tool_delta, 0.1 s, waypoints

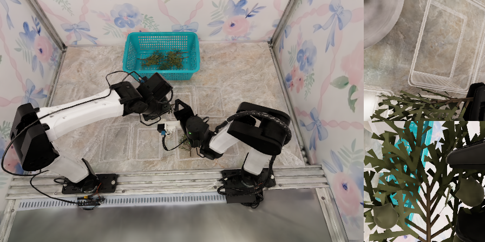R -12 702 447, -37 9 92, -23 -97 0, 7. L -73 690 412, 25 87 42, 88 -38 27, 28. Camera 838, 0 89 46, 100 0 0

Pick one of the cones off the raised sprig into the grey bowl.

R500500500501499501493 L499500500500499500499
